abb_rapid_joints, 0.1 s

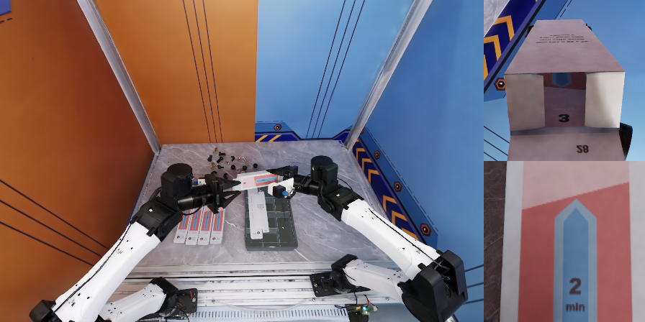R joints 21 63 49 -3 -34 -70, 295 -88 286, 53 81 -26, 55 -9 83, 48. L joints -36 62 63 -20 32 -108, 226 32 344, 34 -89 -29, 54 -7 84, 27. Camera -123 35 847, 67 -4 -74, -10 -99 -3
T_ROB_R: MoveAbsJ [21.0,62.7,48.5,-3.4,-34.1,-69.6], vmax, fine, tool0;
T_ROB_R: g_MoveTo 48.0;
T_ROB_L: MoveAbsJ [-35.7,61.8,62.9,-20.2,32.3,-108.3], vmax, fine, tool0;
T_ROB_L: g_MoveTo 27.2;

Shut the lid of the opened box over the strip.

T_ROB_R: MoveAbsJ [21.0,62.7,48.5,-3.4,-34.0,-69.6], vmax, fine, tool0;
T_ROB_R: g_MoveTo 35.6;
T_ROB_L: MoveAbsJ [-29.0,64.3,59.7,-14.6,41.8,-106.1], vmax, fine, tool0;
T_ROB_L: g_MoveTo 26.2;
